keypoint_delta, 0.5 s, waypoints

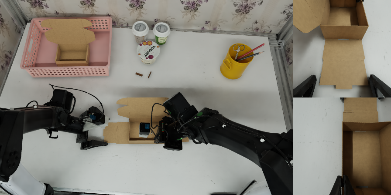R 39 799 231, -52 85 -2, -1 1 100, 1. L -148 829 272, 79 61 0, 1 0 -100, 87. Camera 842, 0 90 44, 100 0 0

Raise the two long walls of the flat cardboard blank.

R500500500500500505500500496 L500500500501500510501501489
